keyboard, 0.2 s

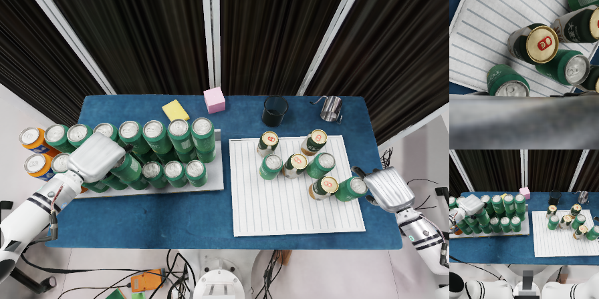R 410 692 172, -23 94 25, -48 -33 81, 85, tips -28 78 137, -35 147 143, -42 84 99, -60 84 95, -65 80 62. L -278 598 208, 10 99 11, 63 -15 76, 62, tips 18 84 133, 32 136 144, 34 83 89, 46 79 72, 62 74 65. Camera 861, 0 93 38, 100 0 0

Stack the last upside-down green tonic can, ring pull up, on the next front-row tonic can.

R> d6 f2 w2 l2 z7 L> a2 f5 x47
